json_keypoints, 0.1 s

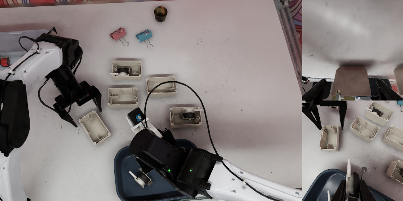R 203 -11 130, 51 38 -77, 59 -81 0, 21. L 300 160 36, -46 -33 -83, 59 -81 0, 77. Camera 10 -15 878, 38 -2 -93, 1 -100 2
{"right": {"points": [141.3, -56.2, 222.5, 190.7, 5.8, 130.2, 214.9, -27.4, 130.0]}, "left": {"points": [354.8, 199.3, 135.3, 328.4, 120.4, 36.1, 271.4, 199.3, 36.3]}}

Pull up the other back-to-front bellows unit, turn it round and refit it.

{"right": {"points": [141.5, -56.0, 222.7, 193.8, 2.1, 130.4, 212.2, -23.1, 130.2]}, "left": {"points": [354.3, 199.2, 136.1, 326.8, 119.2, 37.9, 269.3, 198.4, 38.2]}}
